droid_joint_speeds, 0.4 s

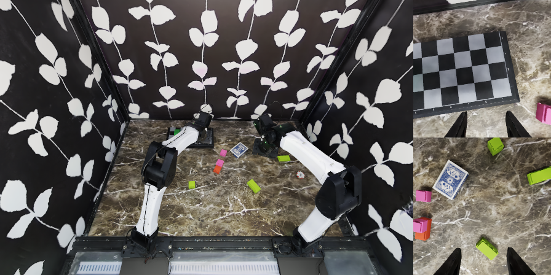R joints 24 97 87 -63 11 36, 358 -186 177, 33 -6 -94, -26 -96 -3, 51. L joints -26 127 104 -35 -10 -14, 512 89 97, 54 -9 -84, -15 -99 0, 44. Camera -136 81 884, 64 -1 -77, 0 -100 2

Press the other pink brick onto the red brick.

[-0.16, -0.11, -0.07, 0.01, -0.08, -0.17, 0.44, -0.23, 0.07, 0.08, -0.05, -0.08, -0.11, 0.53]
